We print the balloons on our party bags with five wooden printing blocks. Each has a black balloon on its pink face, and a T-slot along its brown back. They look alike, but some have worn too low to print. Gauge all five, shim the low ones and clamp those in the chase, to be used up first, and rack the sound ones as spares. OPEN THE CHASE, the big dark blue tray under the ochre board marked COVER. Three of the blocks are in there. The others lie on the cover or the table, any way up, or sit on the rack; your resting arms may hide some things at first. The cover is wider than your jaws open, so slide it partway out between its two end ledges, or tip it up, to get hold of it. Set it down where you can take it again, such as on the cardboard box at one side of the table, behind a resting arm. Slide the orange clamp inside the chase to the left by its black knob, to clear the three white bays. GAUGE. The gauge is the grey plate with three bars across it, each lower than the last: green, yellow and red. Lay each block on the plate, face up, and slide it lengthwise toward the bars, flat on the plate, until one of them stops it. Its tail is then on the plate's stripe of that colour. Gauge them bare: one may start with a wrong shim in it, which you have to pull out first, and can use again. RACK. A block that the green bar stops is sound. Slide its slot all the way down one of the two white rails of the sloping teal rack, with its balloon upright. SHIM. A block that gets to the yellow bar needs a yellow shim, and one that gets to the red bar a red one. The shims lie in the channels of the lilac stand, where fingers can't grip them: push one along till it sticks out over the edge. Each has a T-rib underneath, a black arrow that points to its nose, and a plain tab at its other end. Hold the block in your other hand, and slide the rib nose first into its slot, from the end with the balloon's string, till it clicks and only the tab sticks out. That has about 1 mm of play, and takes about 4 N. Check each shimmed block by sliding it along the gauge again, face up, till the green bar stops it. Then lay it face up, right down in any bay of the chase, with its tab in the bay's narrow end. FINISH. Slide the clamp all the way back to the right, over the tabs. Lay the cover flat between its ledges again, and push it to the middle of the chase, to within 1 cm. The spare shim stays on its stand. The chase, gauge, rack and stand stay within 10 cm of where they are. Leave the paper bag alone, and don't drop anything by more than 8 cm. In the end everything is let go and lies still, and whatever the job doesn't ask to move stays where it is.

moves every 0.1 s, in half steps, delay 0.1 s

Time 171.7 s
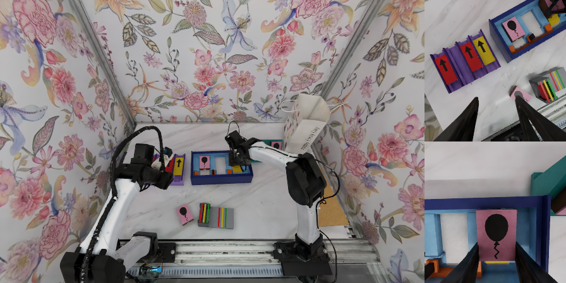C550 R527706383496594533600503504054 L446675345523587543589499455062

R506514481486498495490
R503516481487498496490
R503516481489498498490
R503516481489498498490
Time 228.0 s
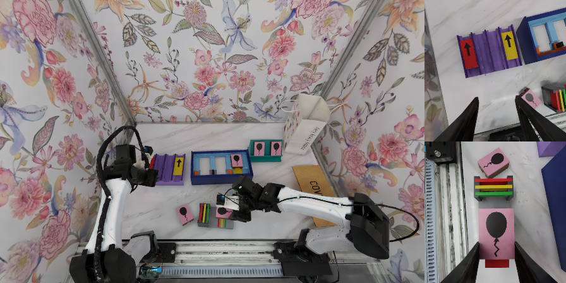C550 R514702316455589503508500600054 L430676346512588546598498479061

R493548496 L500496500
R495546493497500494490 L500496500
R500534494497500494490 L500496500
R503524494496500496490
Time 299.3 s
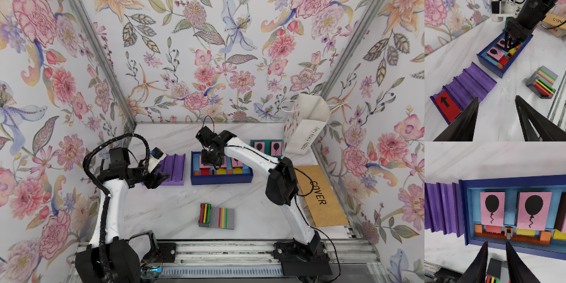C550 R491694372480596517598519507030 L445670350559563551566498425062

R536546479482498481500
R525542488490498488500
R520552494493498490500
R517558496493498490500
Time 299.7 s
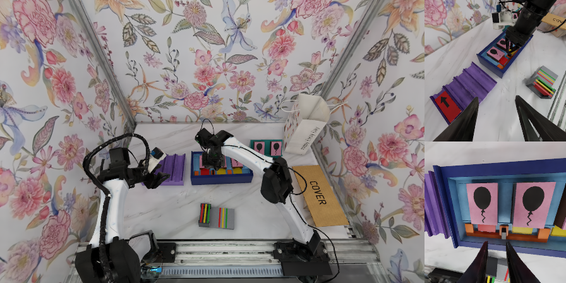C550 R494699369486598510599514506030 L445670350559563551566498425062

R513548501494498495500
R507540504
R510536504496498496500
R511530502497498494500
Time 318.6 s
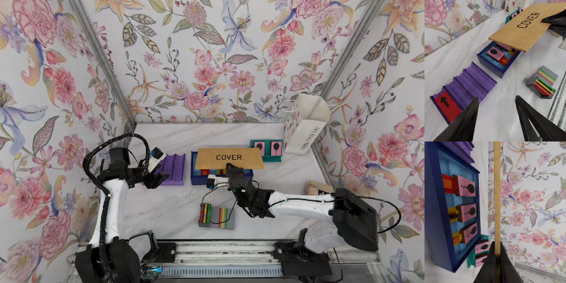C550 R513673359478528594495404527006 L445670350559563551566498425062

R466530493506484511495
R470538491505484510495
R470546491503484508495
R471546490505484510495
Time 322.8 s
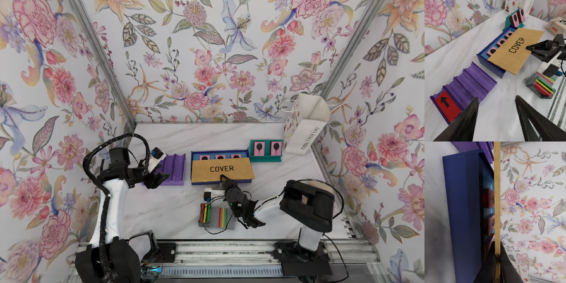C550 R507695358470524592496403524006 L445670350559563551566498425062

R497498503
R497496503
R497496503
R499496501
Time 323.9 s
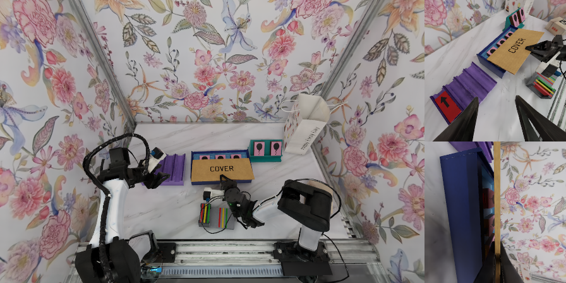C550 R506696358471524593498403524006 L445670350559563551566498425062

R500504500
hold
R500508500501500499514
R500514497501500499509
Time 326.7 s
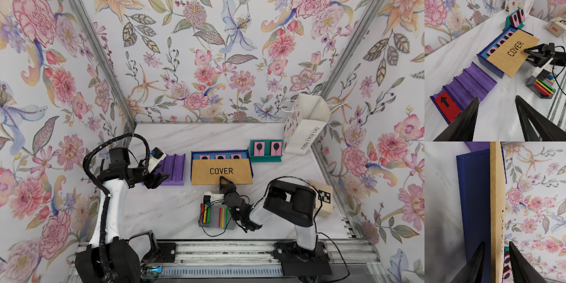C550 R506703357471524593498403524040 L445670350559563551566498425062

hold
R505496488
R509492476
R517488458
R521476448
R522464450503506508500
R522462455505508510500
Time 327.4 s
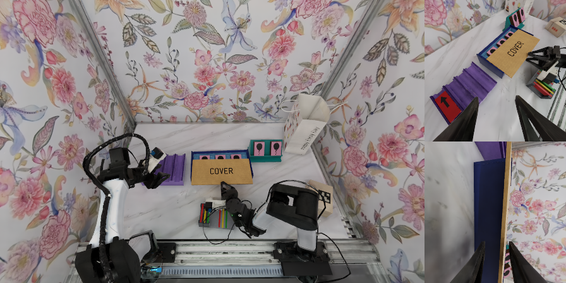C550 R508705350468526591494403525040 L445670350559563551566498425062

R523470467503508508500
R523478475502510507500
R518482489502510507500
R514482497502508507500
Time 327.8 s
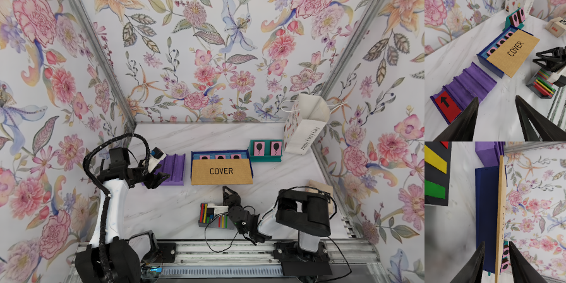C550 R510702343468525592495403524040 L445670350559563551566498425062

R506458505489510515460
R498430509475512524460
R486404515456516539483
R478404515440520548500
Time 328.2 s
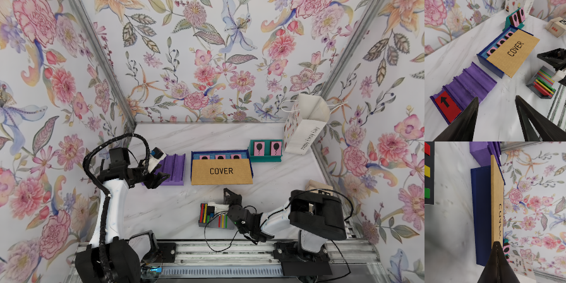C550 R509695343469528591502405530000 L445670350559563551566498425062

R489458512425526540500
R502510504415528533500
R513546495412536528500
R518548492413542529500
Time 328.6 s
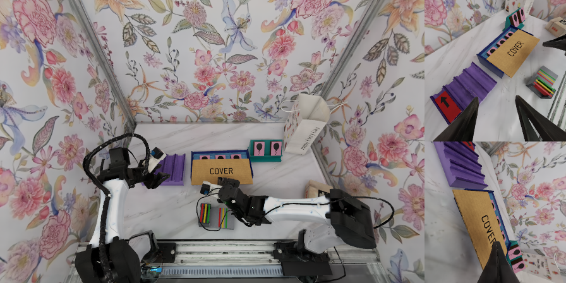C550 R503681347469546583531422555000 L445670350559563551566498425062

R517542491416550529500
R518534489419556532500
R521526486423564530500
R523522483426568527500
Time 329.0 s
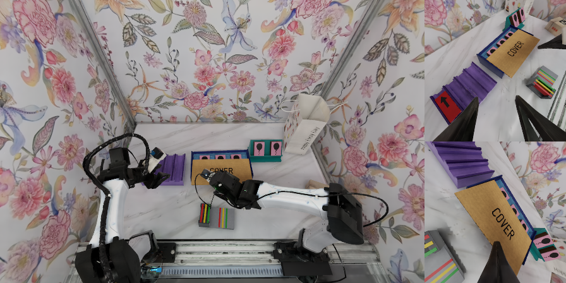C550 R504686348477571566556454569000 L445670350559563551566498425062

R526518481430572523500
R529516478431576518500
R532514475434580515500
R533512473437582513500
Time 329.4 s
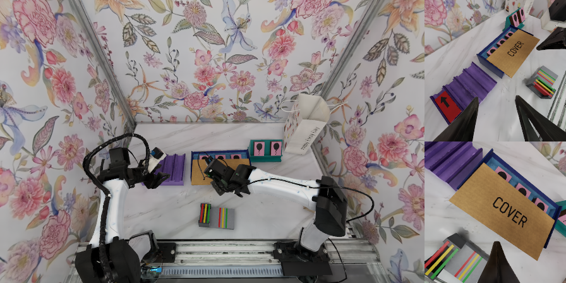C550 R504688347485588546581484556000 L445670350559563551566498425062

R536512473442580507500
R534508472446576502500
R533506473456564500500
R529502475464554497500
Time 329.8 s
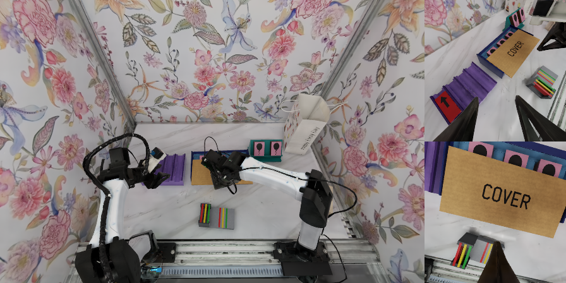C550 R507689346493597525597500524000 L445670350559563551566498425062

R525498479476536497500
R518496487486522498500
R514496491493512496500
R513494495496506496500
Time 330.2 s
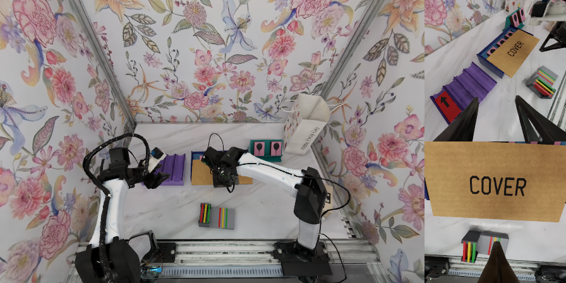C550 R508690344496599515600503508000 L445670350559563551566498425062

R511494497497504497500
R510492498
R507492501
R504492501
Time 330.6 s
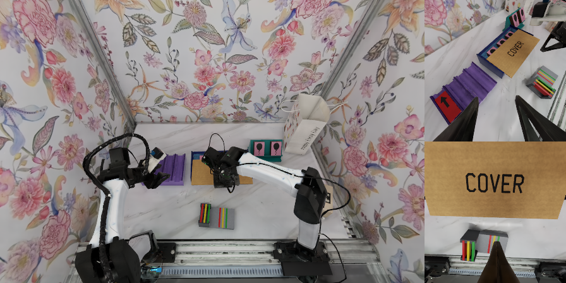C550 R509690343497599514600502506000 L445670350559563551566498425062

R501496501
hold
hold
hold
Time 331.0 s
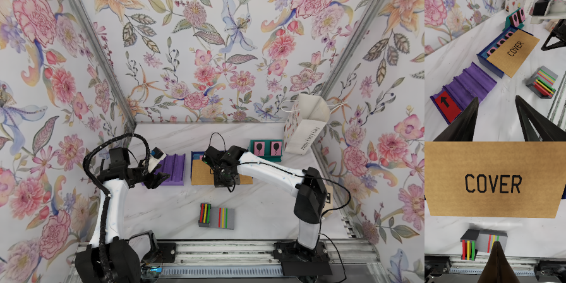C550 R510689343497599513600502505000 L445670350559563551566498425062

R501516501496500499500
R499534501489500498500
R499560501480500498500
R497582500473498497500
R494578497479496499500
R494570495486494501500
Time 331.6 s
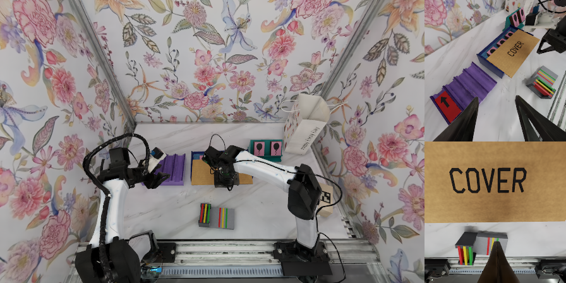C550 R510697344500600505600500502000 L445670350559563551566498425062

R494554492493494502500
R493542496497494503500
R494530497497494503500
R496524499499494501500
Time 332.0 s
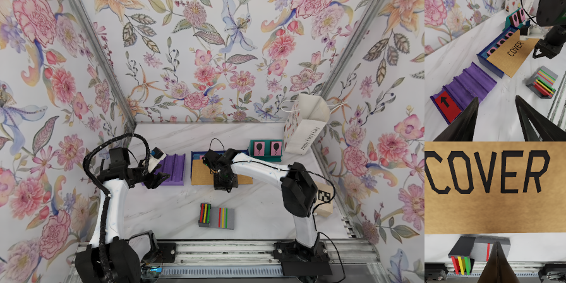C550 R510704344499600501600501502000 L445670350559563551566498425062

R497518506
R499518516
R500516530
R496510543
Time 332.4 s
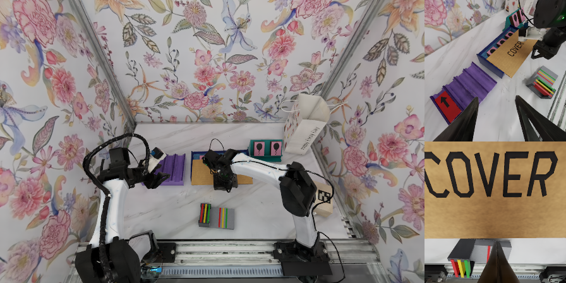C550 R510705345499600500600501503000 L445670350559563551566498425062

R495502550
R496500548499494499500
R499502540497492497500
R501502531497492497500
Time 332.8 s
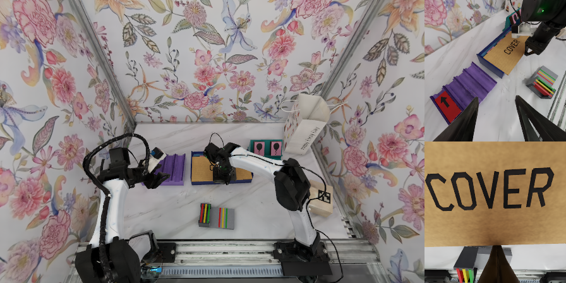C550 R509705354498600502600502501000 L445670350559563551566498425062

R502502521497492497500
R504498517497492497500
R501500514497494497500
R502500510497494497500
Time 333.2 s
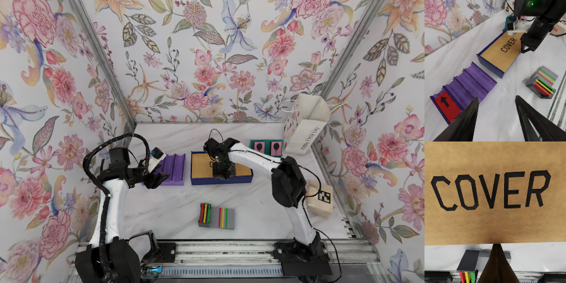C550 R508704358498600502600502502000 L445670350559563551566498425062

R502502507497494497500
R503504506497494497500
R502504507496494499500
R502504507496494499500
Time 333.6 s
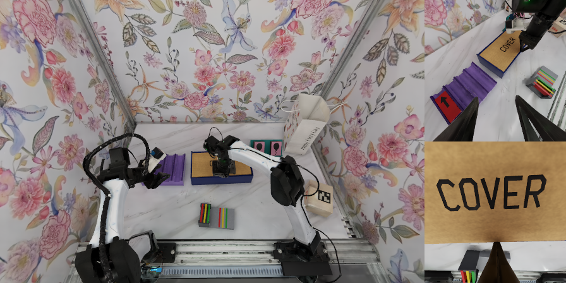C550 R508703360498600501600502503000 L445670350559563551566498425062

R502504504497494497500
R501504501497494497500
R501506499497494497500
R501506499
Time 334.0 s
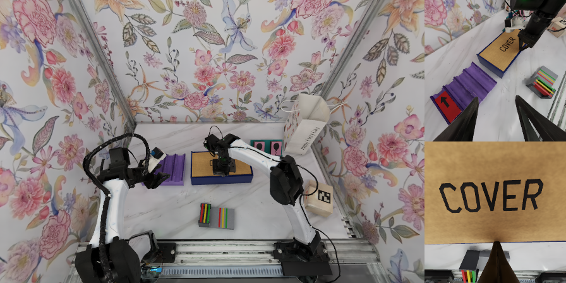C550 R508702361498600501600502503000 L445670350559563551566498425062

R501508499
R501508499
R500506500
hold
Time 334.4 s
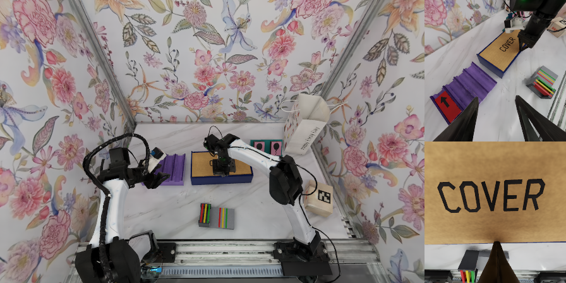C550 R509703361499600500600501504000 L445670350559563551566498425062

hold
hold
hold
hold
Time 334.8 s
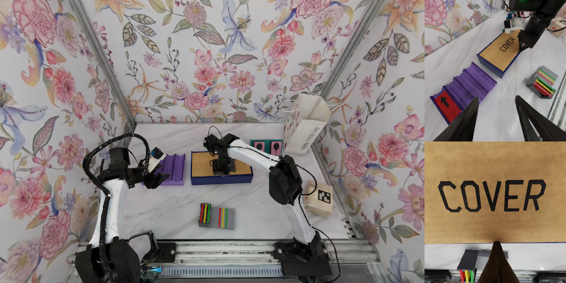C550 R509703361499600500600501505000 L445670350559563551566498425062

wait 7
R500492494
R502482489
R502456480507502501500
R503428473516502501500
R528398469533500503540
R548368465553498505540
R582362473567494510540
R597370492577492514531
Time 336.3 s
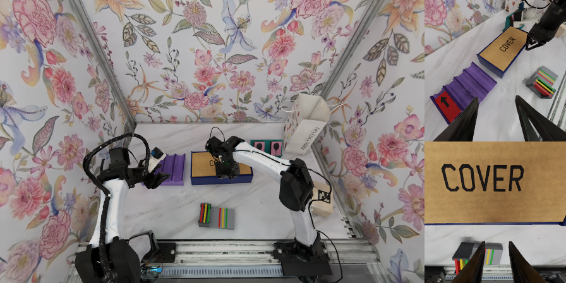C550 R514694355501600510600499508043 L445670350559563551566498425062

R602394504578492512523
R592410512575490510509
R569424520565492509500
R553432522557494509500
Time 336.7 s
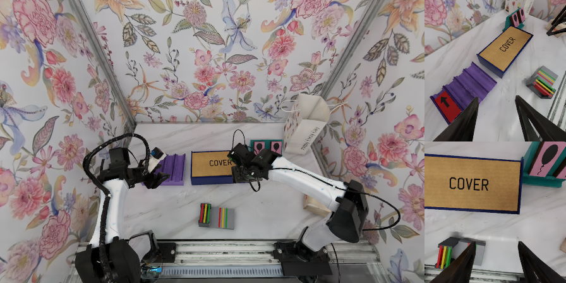C550 R531681350495592539599500513069 L445670350559563551566498425062

R526448524541496508500
R514462521528498504500
R502468518520500505500
R503474514516500504500
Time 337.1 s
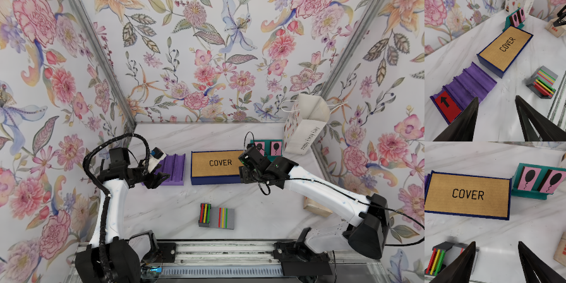C550 R535676351492585551599500516070 L445670350559563551566498425062

R503476511514502505500
R505476510514502505500
R505478507512502505500
R503482503509502505500
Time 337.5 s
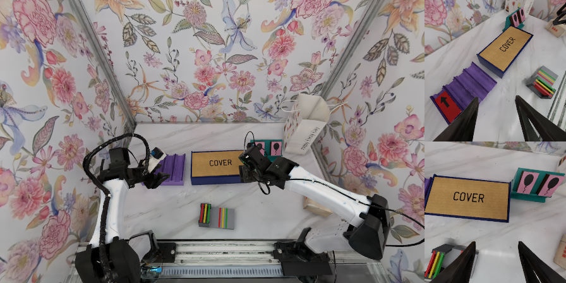C550 R536675353492583554599499516070 L445670350559563551566498425062

R500490503
hold
R500504500
R500504497
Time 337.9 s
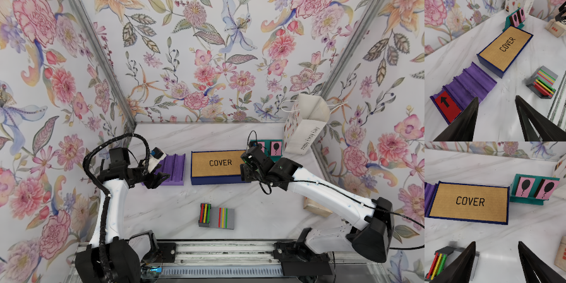C550 R536672353490581558599501516070 L445670350559563551566498425062

hold
hold
hold
hold
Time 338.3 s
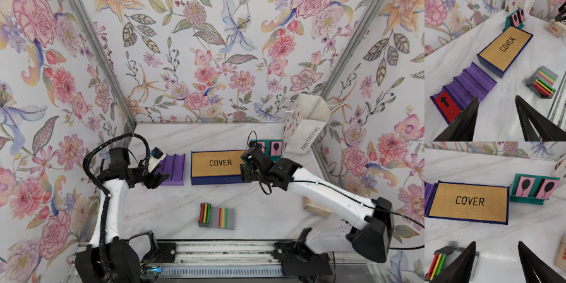C550 R536673353490581557599501516070 L445670350559563551566498425062

hold
hold
hold
hold
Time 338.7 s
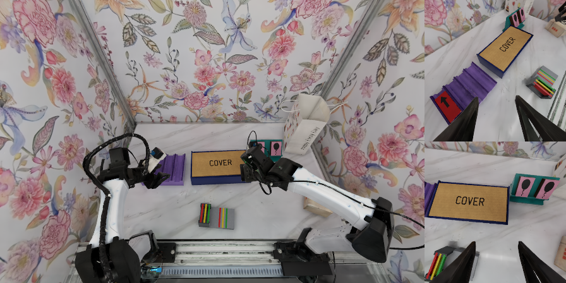C550 R536673353490581557599501516070 L445670350559563551566498425062

hold
hold
hold
hold
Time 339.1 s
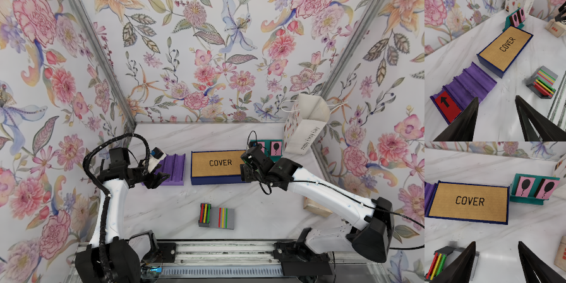C550 R536673353490581557599501516070 L445670350559563551566498425062

done
